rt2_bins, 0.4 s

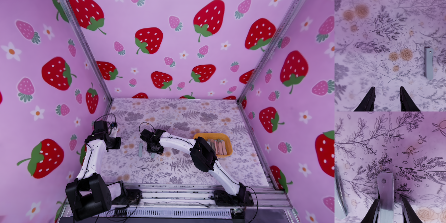R 274 146 22, 21 16 -97, -1 -99 -16, 31. L 261 368 126, 36 -1 -93, -1 -100 1, 34. Camera -104 52 895, 63 1 -78, 1 -100 0

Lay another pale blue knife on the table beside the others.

0 128 102 156 125 129 125 170 128 128 128 128 128 128 162
